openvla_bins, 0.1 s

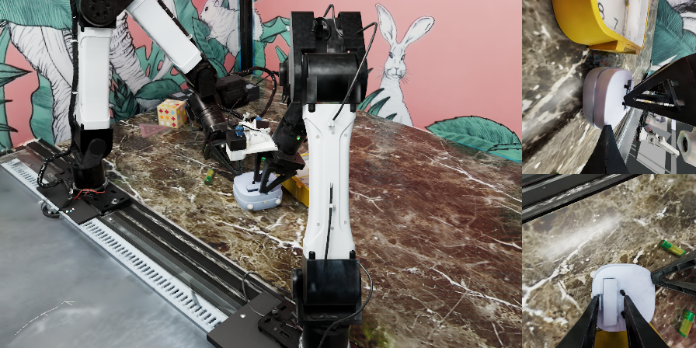R 4 16 999, -45 79 43, -32 -59 74, 32. L -51 -10 1050, 44 84 -31, 27 -46 -85, 0. Camera 579, 0 -86 -51

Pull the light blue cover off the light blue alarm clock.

128 128 128 128 128 128 73 128 128 128 128 128 128 0
